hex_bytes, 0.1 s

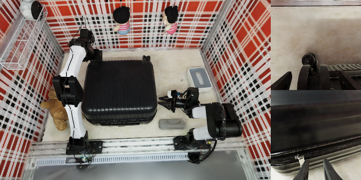R 145 821 403, -96 16 22, 23 1 97, 28. L -267 749 669, 1 90 43, 100 -1 1, 78. Camera 930, 0 86 50, 100 1 0

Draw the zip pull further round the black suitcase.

800800800800800800B1F7FE80D7F7800800800203
